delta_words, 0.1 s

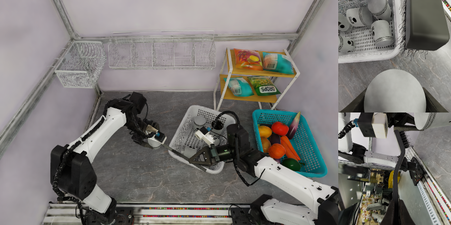R 78 620 272, -97 13 -19, 8 97 24, 8. L -75 667 390, 50 86 -4, -50 25 -83, 65. Camera 852, -1 78 63, 100 2 0

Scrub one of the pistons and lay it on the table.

R right 12 down 9 near 5 cw 3 close 8 L right 0 close 13
